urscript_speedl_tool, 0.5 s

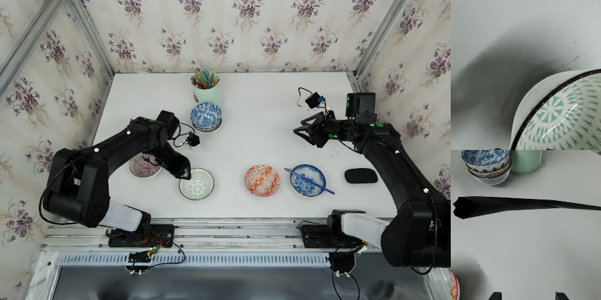R 230 632 470, -62 59 52, 65 1 76, 37. L -144 753 367, 35 93 -11, 71 -34 -61, 28. Camera 818, -1 85 52, 100 1 0

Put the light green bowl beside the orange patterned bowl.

speedl(in_tool([0.000, 0.000, 0.000, 0.00, 0.00, 0.00]), a=5) # right
rq_move(150) # right
speedl(in_tool([0.001, 0.000, 0.009, 0.01, 0.01, 0.01]), a=5) # left
rq_move(255) # left
